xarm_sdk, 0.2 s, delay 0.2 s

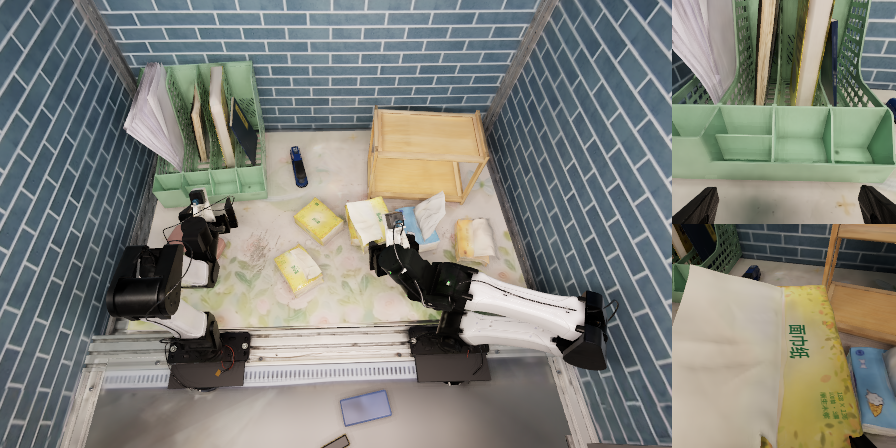R 202 -131 197, 84 25 -48, 27 -96 -3, 63. L 368 324 118, 97 10 -21, 11 -99 2, 93. Camera -197 8 966, 50 -3 -86, -4 -100 2
right.set_servo_cartesian([201.9, -131.4, 197.2, -176.0, -61.4, 11.9])
right.set_gripper_position(578)
left.set_servo_cartesian([368.3, 323.7, 117.7, 175.5, -77.9, 10.6])
left.set_gripper_position(850)

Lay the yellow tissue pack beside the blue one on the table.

right.set_servo_cartesian([170.7, -128.5, 138.1, -180.9, -60.5, 16.2])
right.set_gripper_position(516)
left.set_servo_cartesian([368.3, 323.8, 117.9, 175.5, -78.0, 10.7])
